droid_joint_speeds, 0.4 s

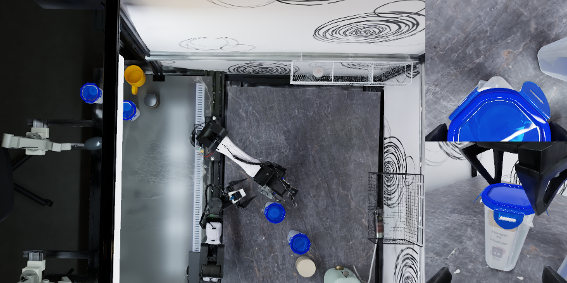R joints 88 111 38 58 58 8, 161 91 116, 87 47 -13, 48 -87 7, 81. L joints -35 82 66 -54 -4 -8, 267 125 152, 31 -15 -94, -45 -89 0, 93. Camera 23 256 2016, -1 2 -100, 100 2 -1

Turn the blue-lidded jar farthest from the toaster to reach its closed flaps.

[0.00, 0.00, 0.00, 0.00, 0.00, 0.00, 0.15, -0.01, 0.01, 0.01, -0.02, 0.01, -0.01, 0.13]
